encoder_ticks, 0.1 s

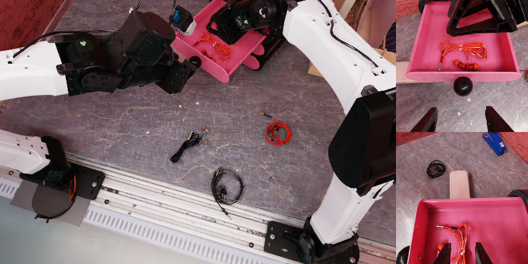R joints 34 108 98 -37 -22 -21, 389 29 202, 32 64 -70, 90 -44 0, 24. L joints -48 71 54 -27 -18 -16, 274 73 188, 69 -31 -66, -42 -91 0, 52. Camera -89 -65 704, 39 11 -92, 27 -96 0
2432,3281,3158,1627,1802,1804,24,1499,2859,2666,1745,1845,1861,52

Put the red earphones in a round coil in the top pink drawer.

2404,3245,3208,1515,1789,1786,23,1499,2859,2666,1745,1845,1861,52
